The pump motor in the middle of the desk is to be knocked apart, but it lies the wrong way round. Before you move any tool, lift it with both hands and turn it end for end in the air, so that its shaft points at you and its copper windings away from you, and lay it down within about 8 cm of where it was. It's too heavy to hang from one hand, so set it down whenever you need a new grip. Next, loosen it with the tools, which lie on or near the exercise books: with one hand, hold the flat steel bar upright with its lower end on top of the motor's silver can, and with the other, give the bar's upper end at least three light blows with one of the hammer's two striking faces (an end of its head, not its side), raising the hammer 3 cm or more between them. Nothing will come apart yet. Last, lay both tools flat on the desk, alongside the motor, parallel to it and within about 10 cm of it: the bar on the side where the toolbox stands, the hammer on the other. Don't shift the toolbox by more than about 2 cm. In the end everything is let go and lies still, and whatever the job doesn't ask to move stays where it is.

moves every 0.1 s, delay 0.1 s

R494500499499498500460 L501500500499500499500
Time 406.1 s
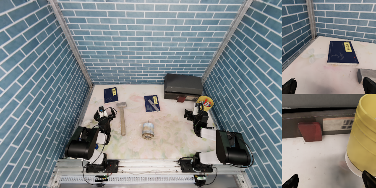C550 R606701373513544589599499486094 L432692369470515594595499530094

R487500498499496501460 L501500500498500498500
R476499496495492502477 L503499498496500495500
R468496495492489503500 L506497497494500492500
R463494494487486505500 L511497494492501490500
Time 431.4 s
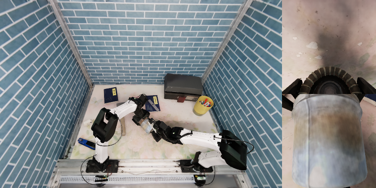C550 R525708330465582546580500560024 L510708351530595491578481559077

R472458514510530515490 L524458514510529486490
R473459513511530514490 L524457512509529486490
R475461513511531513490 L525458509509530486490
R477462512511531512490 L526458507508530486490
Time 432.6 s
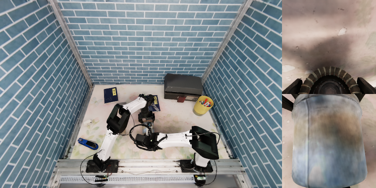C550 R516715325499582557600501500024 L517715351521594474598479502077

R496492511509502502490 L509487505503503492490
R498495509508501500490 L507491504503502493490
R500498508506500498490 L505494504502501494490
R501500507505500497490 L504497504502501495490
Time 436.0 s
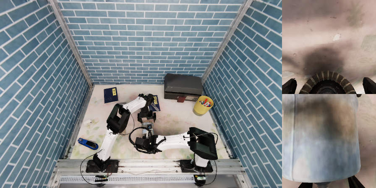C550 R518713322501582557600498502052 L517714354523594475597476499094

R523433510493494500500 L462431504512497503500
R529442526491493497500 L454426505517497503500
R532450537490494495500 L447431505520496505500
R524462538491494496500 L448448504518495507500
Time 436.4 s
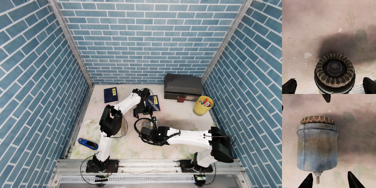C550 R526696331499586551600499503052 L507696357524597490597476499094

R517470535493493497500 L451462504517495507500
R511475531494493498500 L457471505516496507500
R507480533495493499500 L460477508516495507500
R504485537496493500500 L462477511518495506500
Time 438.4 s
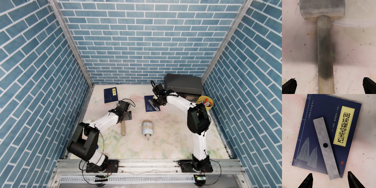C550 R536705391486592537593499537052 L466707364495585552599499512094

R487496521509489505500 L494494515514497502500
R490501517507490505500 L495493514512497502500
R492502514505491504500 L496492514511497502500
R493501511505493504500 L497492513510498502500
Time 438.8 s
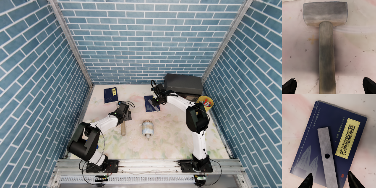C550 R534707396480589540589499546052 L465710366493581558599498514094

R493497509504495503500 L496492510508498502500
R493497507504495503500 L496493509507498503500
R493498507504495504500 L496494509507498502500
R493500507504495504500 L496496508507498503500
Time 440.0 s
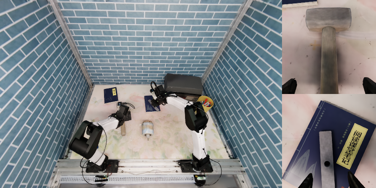C550 R533711398475588541584499554052 L464712368490577563599500515094

R497492504502500502500 L500492504
R498493503 L501492504
R498494502 L501493504
R499494502 L502493503
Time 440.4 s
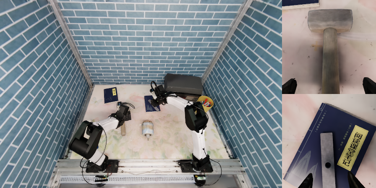C550 R533711398474587541584499554052 L464711368489576564599501516094

R499494502 L501495503
R499494502 L501497502
R499494502
R499495502
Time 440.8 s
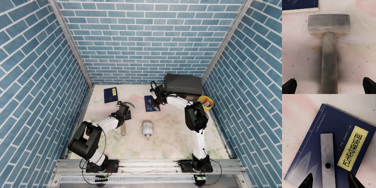C550 R532710398474587542584499554052 L464710369490575565599500516094

R500496501
R500497500
R500498500
R500498500
R500498500
R500498500
R500498500
R500498500
R500498500
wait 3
R496505502 L498509507499500500466
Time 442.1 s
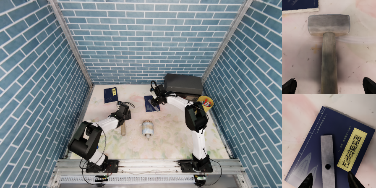C550 R532710399474587542584499554052 L464710369490575565599500516094

R492510504 L497517514498500500466
R492511504 L498517513498500499482
R494519506 L497520513
R494528505 L498518512
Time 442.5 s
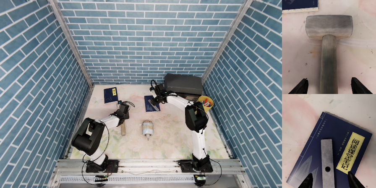C550 R531707401473585544584499554052 L463713372489576564599500517061

R494533505 L499518513
R494534503497500499500 L499517511
R494531502497500499500 L500514510
R494527503 L500512509
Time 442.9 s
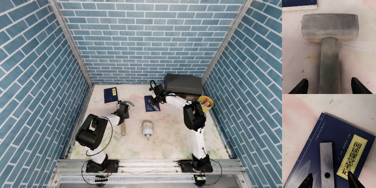C550 R531711402473586544584499554052 L463718376489576564599499517061

R494525503 L500512508
R494526502 L499512506
R495527501 L499513506
R495527501 L499512505
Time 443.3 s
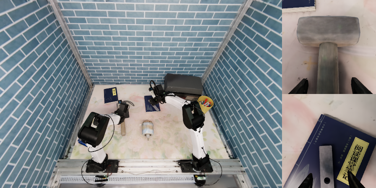C550 R530713404473585545584499554052 L463719378490576565599499517061

R495526500497500499500 L499510503
R496523499 L499508501
R496522498 L499507500
R496522498 L499508499
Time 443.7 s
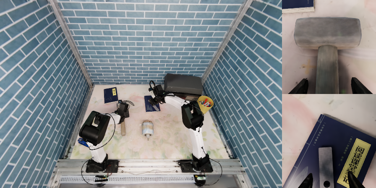C550 R530714404473585544584499554052 L463720379490575565599499517061

R496522498 L499508499
R497520497 L499508498
R498513497 L499505498
R499504499 L500502499
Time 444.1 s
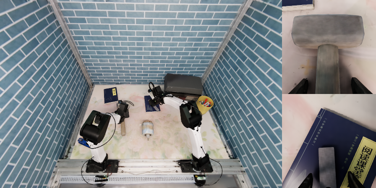C550 R529719404473587542584500554052 L463722379491576564599499516061

hold
hold
hold
hold
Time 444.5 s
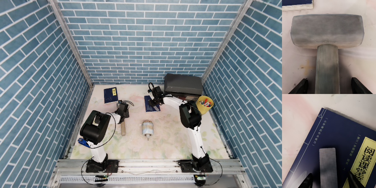C550 R528719404473586543584500554052 L463722379491576564599499516061

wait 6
R500500498500500499460 L498500499499500500460
R499500498500500499460 L497500498499500500460
R499499498500500500467 L498500498499500500460
R499500498500500500478 L500500498499501500472
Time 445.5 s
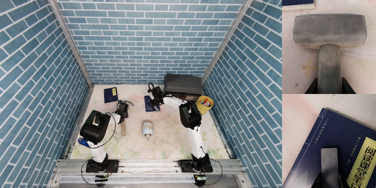C550 R528719404473586542584500554024 L462722379490576564599499516029

R499499498500500500478 L500500499499501500472
R499499498500500500478 L500500499499501500472
R499493498 L500493499
R499486498 L500486499
R500472498 L500473498
R500459498 L500459498
R500453498 L499453498
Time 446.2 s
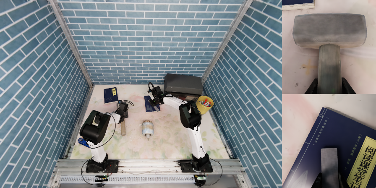C550 R529719403474588540584500554024 L462721378490579561599501516029

R499448501 L500448503504500499490
R498452504504500502490 L501451511508500499490
R498457505505500502490 L503452518512499498490
R498463505505500502490 L504453523514499498490
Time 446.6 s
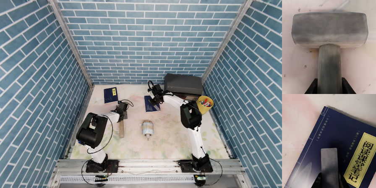C550 R529714402475589538584500554024 L461720373489584553599504514029

R498467505505500502490 L504454524515499497490
R497466506506500503490 L504454524515499497490
R496465507507500503490 L504454524515499497490
R496467508507500504490 L504455525515499497490
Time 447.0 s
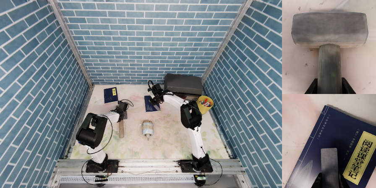C550 R529712401475589538584500554024 L461719372489585551599505514029

R497475507505500503490 L505457527517499497490
R499489504 L504462527516498497490
R501503500 L503473522513498498490
R502511497 L501485515509498499490
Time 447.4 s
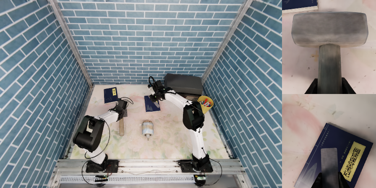C550 R528703404472586544584500554024 L462710376491580559599500514029

R502511498 L499494509506498500490
R502510498 L499498504503499500490
R502510498 L499500503
R502510498
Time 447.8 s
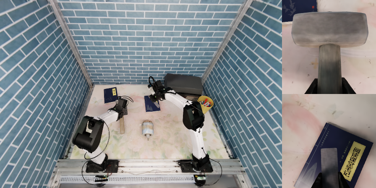C550 R528703404473586544584500554024 L462708378491578562599500515029

R502510498
R502510498 L499502499
R501508499 L499503498
R501506500 L499504498
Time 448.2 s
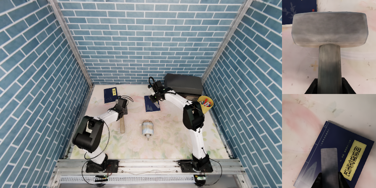C550 R528704403473586543584500554024 L462708379491577564599499515029

R500505500 L499504497
R500505501 L500504497
R500504501 L500504497
R500502501 L500503498
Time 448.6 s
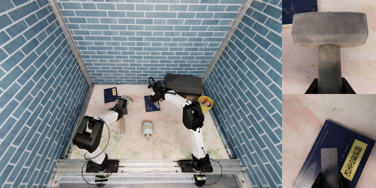C550 R528705403473587542584500554024 L462708379491577563599499515029

hold
R500497501
R500497501
R500497501
R499497501
R500497501
R500497501
R500497501
R499497500
R499497500500501502490 L501500499500499498490
R499497500498503503490 L501500499501499495490
R499496497493507507490 L503498498502498489490
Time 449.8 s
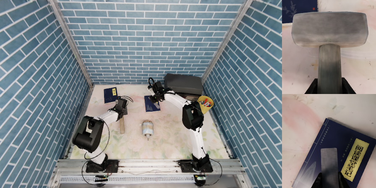C550 R528706403474587541585500553024 L462708379491577563599499516029

R498494494489510511490 L504495496504498482490
R496492489485512514490 L509487494505498476490
R496493485482513515490 L514478494508499472490
R496492478479514515490 L521468495509501470490
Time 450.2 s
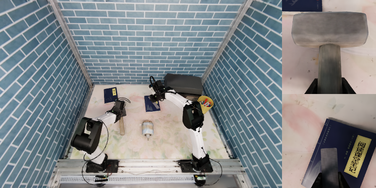C550 R527703401469588536589514543024 L460710375498578562597485521029

R494490473478514515490 L526463495511503468490
R493487467477514515490 L530459491510505467490
R493482464477514515490 L532458487509506467490
R493475461478514515490 L535455484507509467490
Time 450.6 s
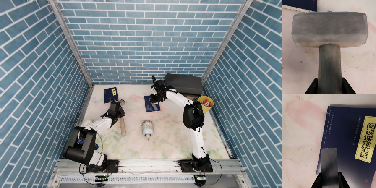C550 R526704394462590523591532525024 L463702370516572568589460521029

R493468459478514515490 L537453482507510467490
R494470466484510512490 L532462487505510474490
R494471465484509511490 L532463483504512475490
R494476462482509511490 L533463479502513475490
